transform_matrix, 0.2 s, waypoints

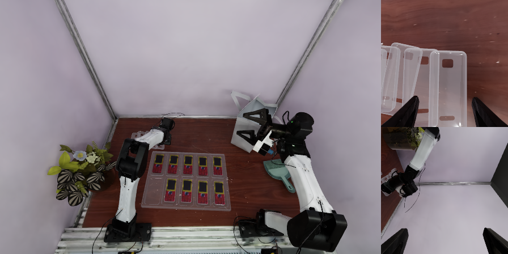R 283 -179 428, 24 97 0, 1 0 100, 94. L 500 200 44, 49 23 -84, 2 -97 -25, 69. Camera -127 56 903, 65 -5 -76, -4 -100 3
right matrix: -0.971 0.014 0.239 0.283 0.239 0.000 0.971 -0.179 0.014 1.000 -0.003 0.428; gripper: 0.094
left matrix: 0.869 0.022 0.494 0.500 -0.106 -0.967 0.230 0.200 0.483 -0.252 -0.838 0.044; gripper: 0.069

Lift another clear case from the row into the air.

right matrix: -0.970 0.012 0.244 0.283 0.244 0.001 0.970 -0.179 0.012 1.000 -0.004 0.428
left matrix: 0.885 0.013 0.465 0.497 -0.111 -0.965 0.238 0.201 0.452 -0.262 -0.853 0.030
